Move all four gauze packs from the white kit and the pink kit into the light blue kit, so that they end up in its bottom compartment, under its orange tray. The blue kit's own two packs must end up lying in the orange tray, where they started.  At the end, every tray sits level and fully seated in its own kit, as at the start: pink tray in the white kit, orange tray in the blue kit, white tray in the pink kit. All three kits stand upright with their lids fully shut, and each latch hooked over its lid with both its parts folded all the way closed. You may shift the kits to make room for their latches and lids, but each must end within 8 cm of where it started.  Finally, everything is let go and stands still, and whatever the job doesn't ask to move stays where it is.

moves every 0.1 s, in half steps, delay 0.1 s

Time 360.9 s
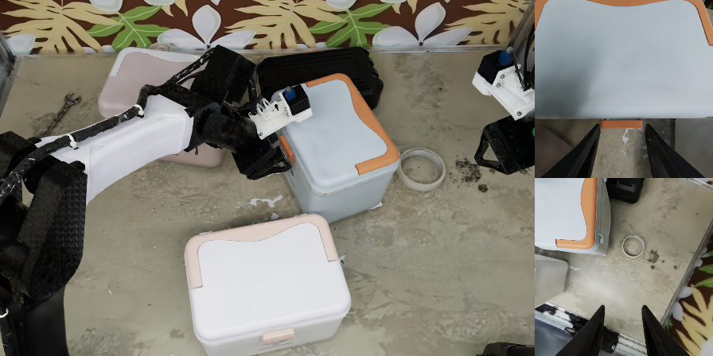C557 R582640350484593532591501542049 L508665372560576524537500407059

L436450457493504504500
L422458442490504506500
L415466435490504506500
L420470434490504506500
L432476439491506505500
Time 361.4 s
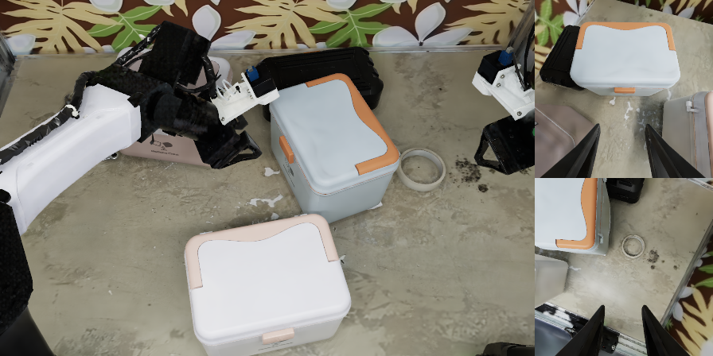C557 R582640350484593532591501542049 L493651366561575526539501408059

L438482442491506505500
L442490444490506506500
L450494449490506506500
L461496456490506504500
L472504463490506504500
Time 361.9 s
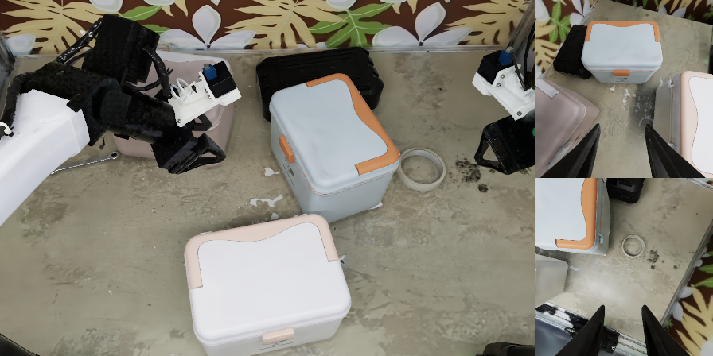C557 R582640350484593532591501542049 L482644359560575527538502408059

L477508467490506504500
L479508470490506504500
L481508474490504504500
L483506476490504504500
L485506476492504503500
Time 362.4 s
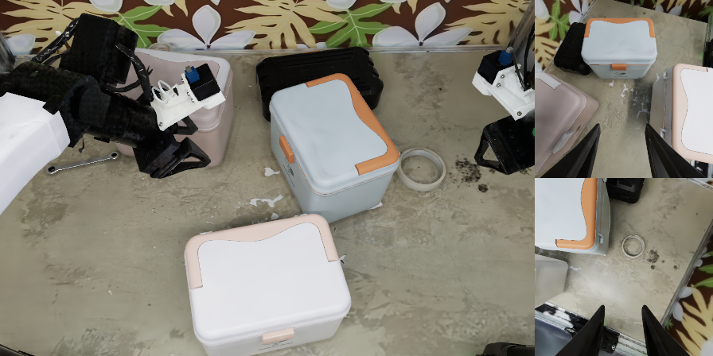C557 R582640350484593532591501542049 L478642356560576525537501407059

L484504477492504503500
L485500479494502501500
L490504480494502501500
L495506484494504501500
L499510487492504503500
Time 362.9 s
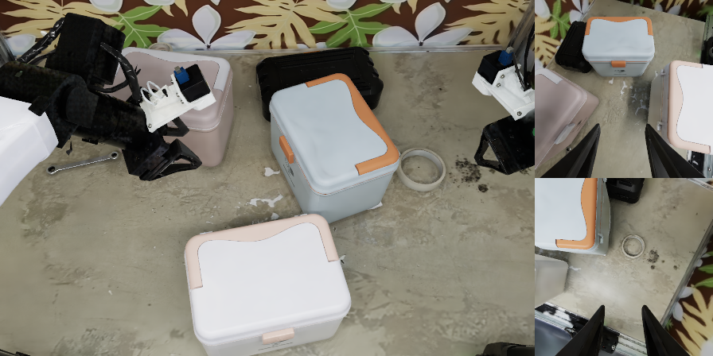C557 R582640350484593532591501542049 L476641354560576525537501407059

L499514487492504503500
L498512489492502503500
L499512491492502503500
L500510493494502501500
L500508496
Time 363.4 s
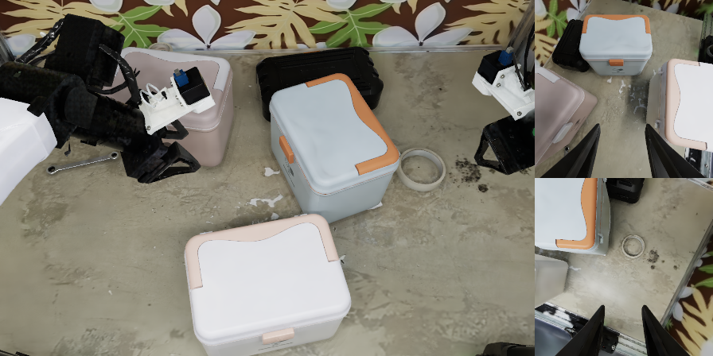C557 R582640350484593532591501542049 L476641353560577523536500407059

L502508499
L501506502
L501506502
L501506502
L501504502
L501504502
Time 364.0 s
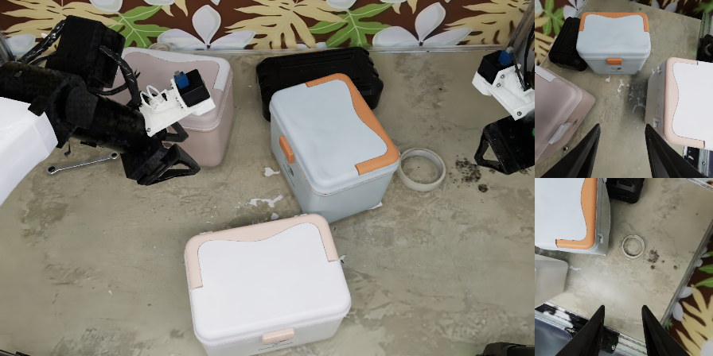C557 R582640350484593532591501542049 L476642352560577522536499407059

hold
hold
hold
hold
hold
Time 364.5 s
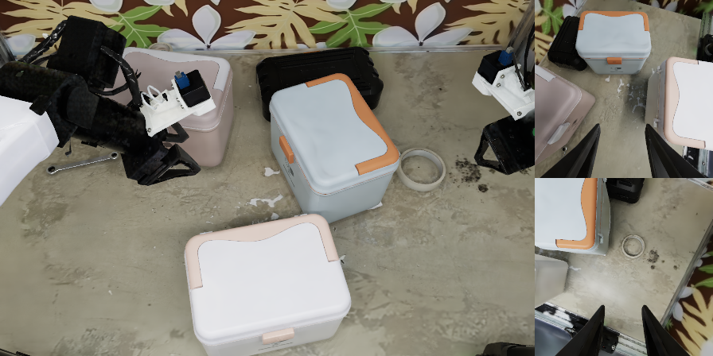C557 R582640350484593532591501542049 L476642353560577522536499407059

hold
hold
hold
hold
hold
